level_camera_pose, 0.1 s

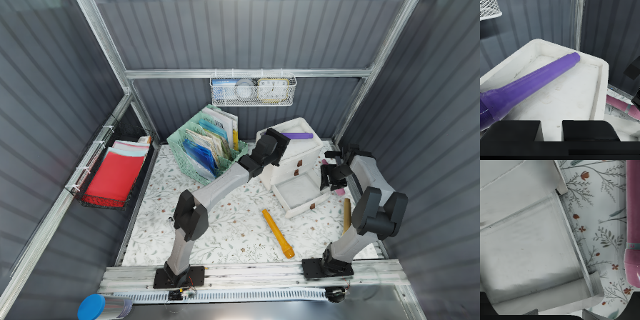R 403 785 436, -20 95 23, 98 19 6, 53. L 171 645 532, 65 34 68, 72 1 -70, 0. Camera 899, -1 79 62, 100 1 0
R601696359480595523598519506053 L543661383565534568572501430000

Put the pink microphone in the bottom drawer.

R613693373481594528598519504053 L542669382563541566572501431000
